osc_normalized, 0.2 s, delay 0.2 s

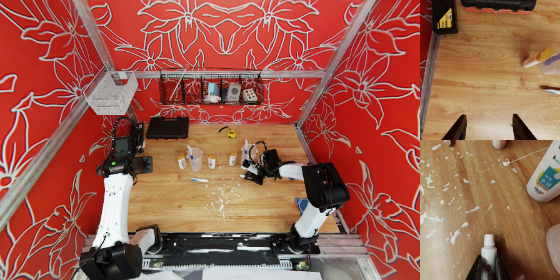R 323 -138 25, 19 66 -72, 96 -30 -1, 17. L 273 350 229, 55 6 -83, 9 -100 -1, 49. Camera -128 62 873, 65 0 -76, 0 -100 0

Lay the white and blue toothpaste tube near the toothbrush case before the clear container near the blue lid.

[-0.002, 0.000, 0.004, 0.000, 0.000, 0.000, 0.77, 0.000, 0.000, 0.000, 0.000, 0.000, 0.000, -0.07]
